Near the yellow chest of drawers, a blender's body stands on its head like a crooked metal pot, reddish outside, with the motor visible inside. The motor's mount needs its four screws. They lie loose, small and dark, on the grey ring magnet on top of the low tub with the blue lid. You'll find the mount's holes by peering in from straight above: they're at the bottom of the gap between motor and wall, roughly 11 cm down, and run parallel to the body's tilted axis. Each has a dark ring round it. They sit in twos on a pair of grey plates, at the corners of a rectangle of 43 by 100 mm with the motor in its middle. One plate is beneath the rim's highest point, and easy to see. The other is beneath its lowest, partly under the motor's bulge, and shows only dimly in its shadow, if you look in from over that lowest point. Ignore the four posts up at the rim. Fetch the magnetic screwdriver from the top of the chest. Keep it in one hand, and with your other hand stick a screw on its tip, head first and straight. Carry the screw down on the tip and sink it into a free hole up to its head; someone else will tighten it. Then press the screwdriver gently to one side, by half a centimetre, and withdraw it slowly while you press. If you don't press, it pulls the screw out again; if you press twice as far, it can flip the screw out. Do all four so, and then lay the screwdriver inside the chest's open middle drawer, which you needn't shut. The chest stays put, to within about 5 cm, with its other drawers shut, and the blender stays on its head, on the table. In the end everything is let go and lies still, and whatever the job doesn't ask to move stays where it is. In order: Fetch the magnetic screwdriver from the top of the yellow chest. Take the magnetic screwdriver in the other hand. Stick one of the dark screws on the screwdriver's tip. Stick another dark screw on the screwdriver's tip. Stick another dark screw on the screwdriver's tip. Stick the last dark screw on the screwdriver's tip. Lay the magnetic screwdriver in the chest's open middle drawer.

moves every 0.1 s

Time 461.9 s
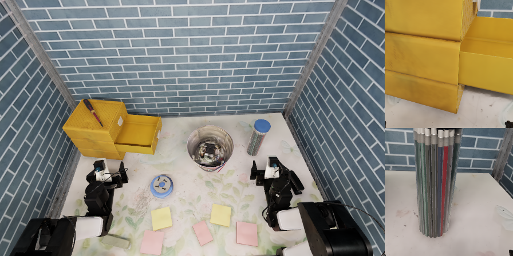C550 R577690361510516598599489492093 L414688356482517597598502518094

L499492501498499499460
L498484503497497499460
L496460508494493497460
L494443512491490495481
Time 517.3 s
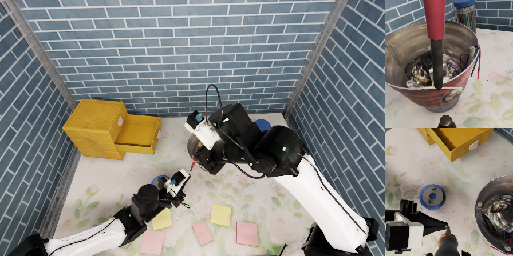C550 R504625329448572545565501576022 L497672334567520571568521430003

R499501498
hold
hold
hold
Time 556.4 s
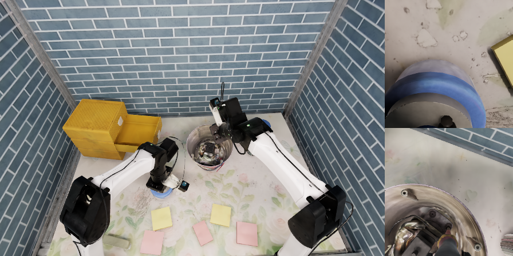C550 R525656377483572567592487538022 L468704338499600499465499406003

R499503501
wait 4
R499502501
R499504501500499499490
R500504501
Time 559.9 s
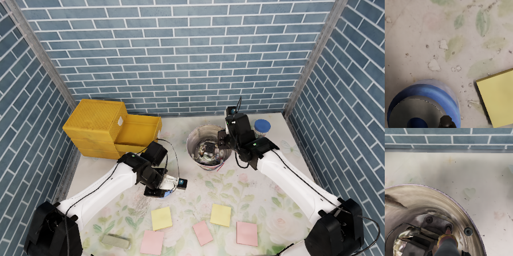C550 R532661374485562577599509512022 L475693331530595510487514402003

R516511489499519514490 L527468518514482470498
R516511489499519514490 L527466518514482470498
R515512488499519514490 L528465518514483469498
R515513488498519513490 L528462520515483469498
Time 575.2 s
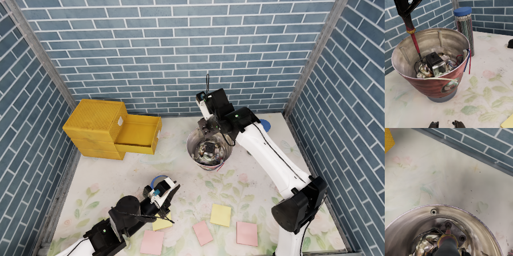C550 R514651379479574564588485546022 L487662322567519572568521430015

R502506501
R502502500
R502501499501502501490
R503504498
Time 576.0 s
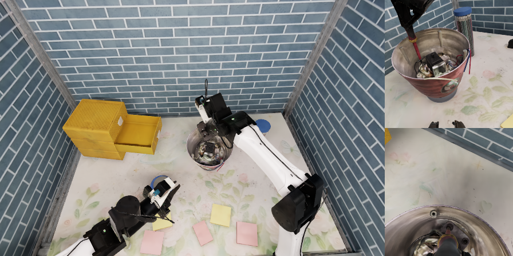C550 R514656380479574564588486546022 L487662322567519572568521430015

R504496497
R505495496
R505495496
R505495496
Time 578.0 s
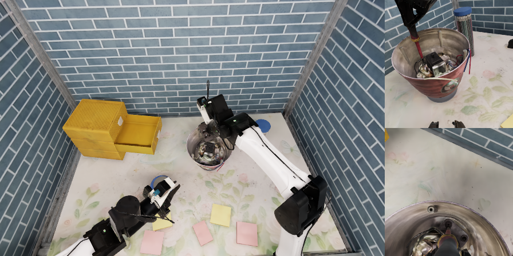C550 R515656379480574564589486544022 L487662322567519572568521430015

hold
hold
hold
hold
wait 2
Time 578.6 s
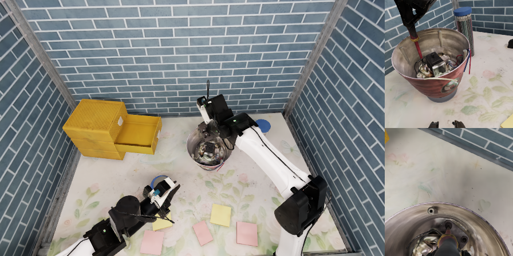C550 R515656380479573565589486544022 L487662322567519572568521430015

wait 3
R500501500500499500490
R500502500500499499490
R500502500
R499502501501498499490
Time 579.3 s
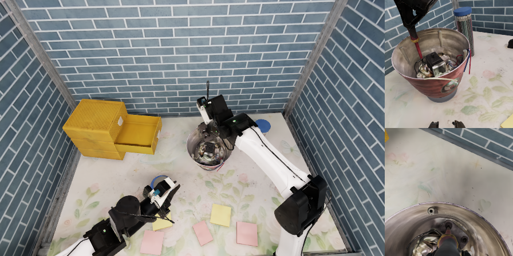C550 R515657380479573565589486544022 L487662322567519572568521430015

R500501501
hold
hold
R500498499
R500498499
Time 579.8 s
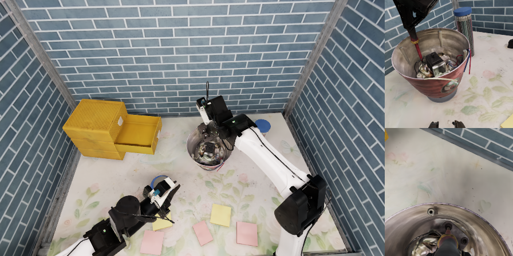C550 R515658380480573565588485545022 L487662322567519572568521430015

R500498499
R500498499
R500497499
R500498499
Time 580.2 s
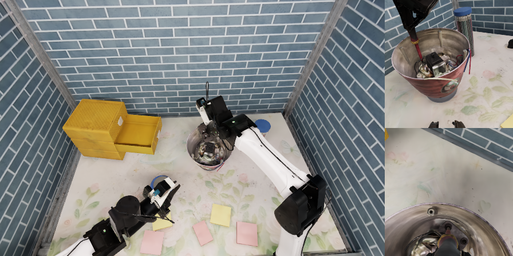C550 R515658380479573565588485545022 L487662322567519572568521430015

R500498499
R500498499
hold
hold
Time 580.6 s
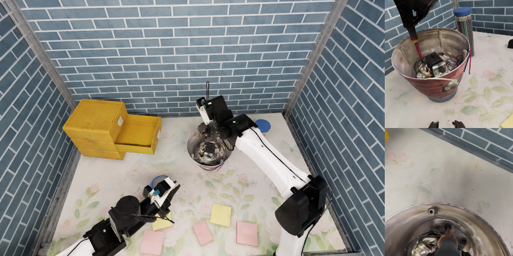C550 R515657380479573565588485545022 L487662322567519572568521430015

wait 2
R500502500
R500504501
R500504501
R500502501
hold
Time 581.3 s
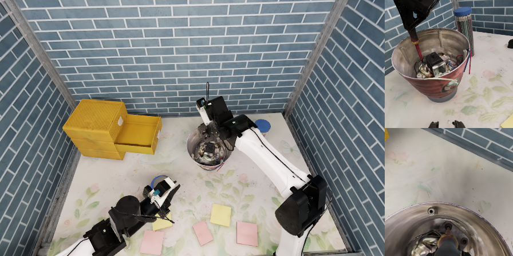C550 R515658380479573565588485545022 L487662322567519572568521430015

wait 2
R500502500
R500504500
R502507500500501500490
R503507500500502501490
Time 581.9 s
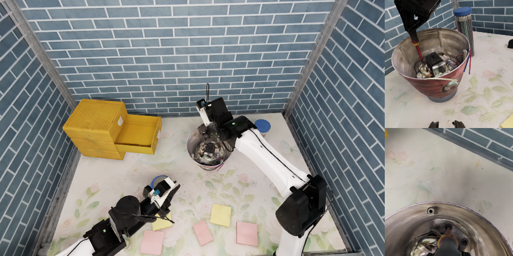C550 R515659380479573565588485545022 L487662322567519572568521430015

R507507499499506505490
R511506498498510507490
R514505499497514511490
R515505500496517512490
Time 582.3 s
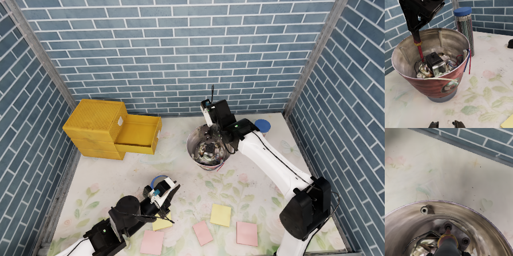C550 R517660380479571567592492538022 L487662322567519572568521430015

R516506500495519513490
R517507499495520513490
R517507498494520514490
R518508498494520514490
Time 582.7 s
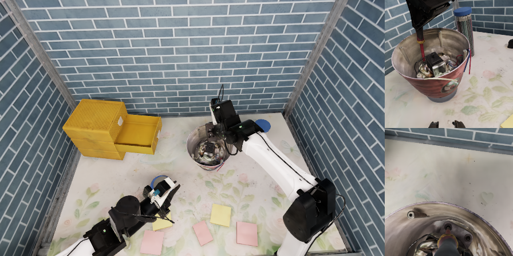C550 R521660381480570568597506523022 L487662322567519572568521430015

R518509497494520514490
R518510496494520514490
R518511495494521513490
R518512495493521513490
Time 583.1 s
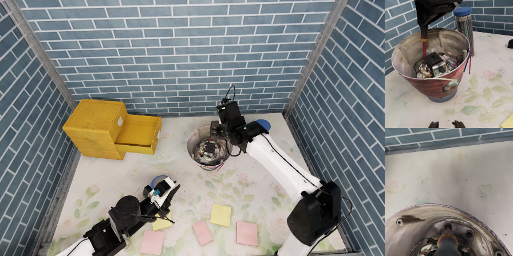C550 R525660381481570569598521505022 L487662322567519572568521430015

R518513494493521513490
R518514493493520513490
R515512495493518511490
R512510496494515508490
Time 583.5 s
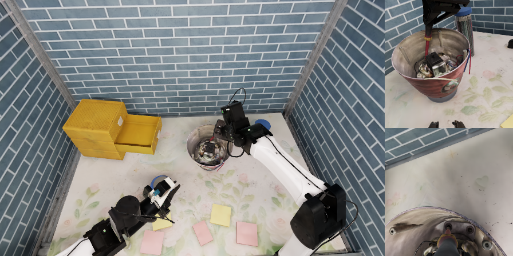C550 R529661380483570570593534488022 L487662322567519572568521430015

R507507499494511505490
R504503501495507502490
R502501502496505500490
R501501502496504499490
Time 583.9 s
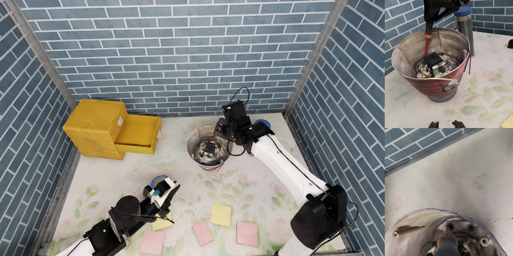C550 R530659380484570570591538483022 L487662322567519572568521430015

R501504502496503498490
R501506502496503498490
R498503502497499495490
R495499503498496492490
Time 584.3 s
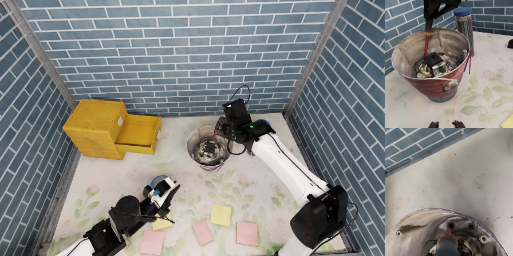C550 R530658380484570569591538482022 L487662322567519572568521430015

R491491503499490488490
R488487503500485484490
R489483501499480485490
R492481500498477487490
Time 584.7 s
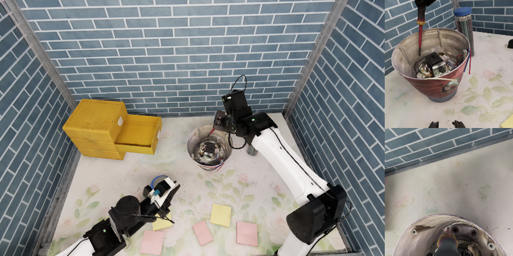C550 R527648381481568570595530497022 L487662322567519572568521430015

R498478498497475493490
R502477497496474498490
R504478489495474502490
R499480481496473504490
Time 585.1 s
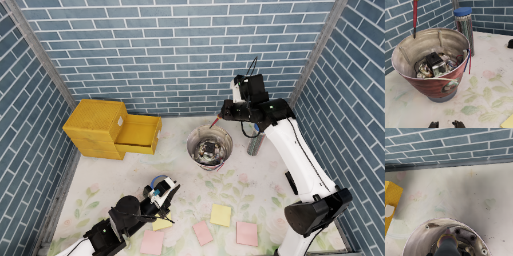C550 R531634381467565568594529518022 L487662322567519572568521430015

R490484470496472505490
R485485463497473506490
R486488469498479505490
R484485465499480506490 L501499502502501499521
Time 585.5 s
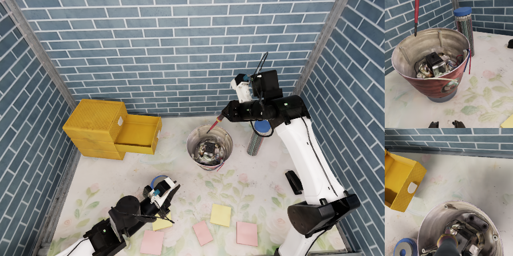C550 R529630374450565557586535537022 L487662322567519572568521430020

R482486463499479506490 L503497504503501497521
R475496460496477505490 L507493510507501493511
R470506458494476505490 L510490515510502489500
R476511469494482503490 L508490512509502491500
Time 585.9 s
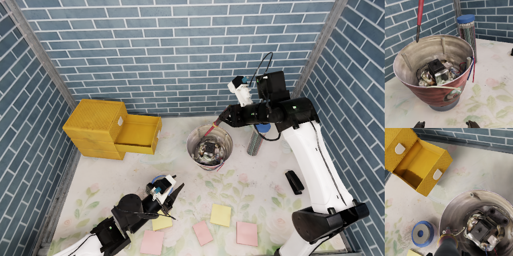C550 R525627364437562547577539551022 L489662326567513573570520431036

R473517469492482502490 L510482512511503488500
R470516470493483502490 L511475511514503486500
R471515471493484502490 L510478512513503487500
R474513472493485502490 L508482509512503489500
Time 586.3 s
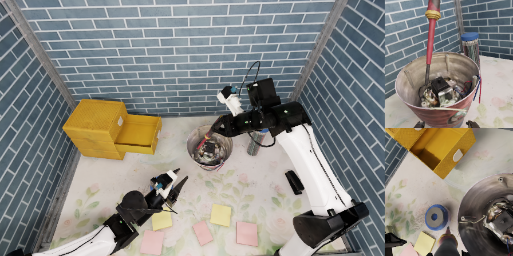C550 R517632357431564534568543559022 L492659331569500573571520433036

R478510476494487502490 L506479506511503489500
R481510478495488502490 L505480504510503490500
R483510479495490501490 L505485504508502492500
R485507482495491501490 L504487503507502493500
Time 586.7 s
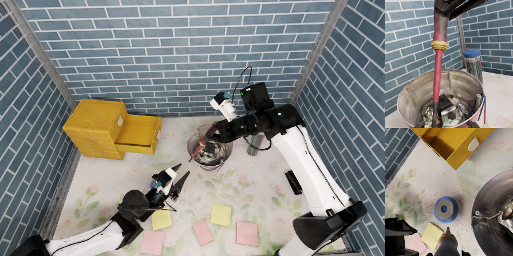C550 R513634352428564526563546563022 L494656334569489571572520433036

R487505484496492501490 L503488502506502494500
R488505485496493501490 L503489502505502495500
R488506486496493501490 L503489502505502495500
R488507486496493501490 L504491503504502496500
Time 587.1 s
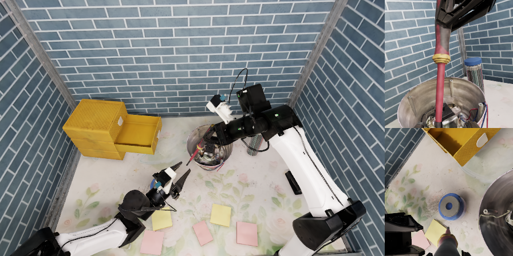C550 R511635350426564522560547565022 L494655335569483570572520434036

R489506486496493501490 L504491503504501496500
R491504488496494501490 L503491502503501497500
R493502490497495501490 L502491501502501497500
R494502491497496501490 L502493500
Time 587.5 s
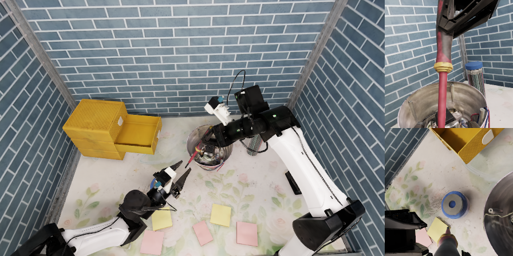C550 R510636349426564520558547566022 L495654335569480570573520434036

R494502492497496501490 L502495501
R494502492497497501490 L502496501
R494503492497497501490 L502497501
R495503493497497500490
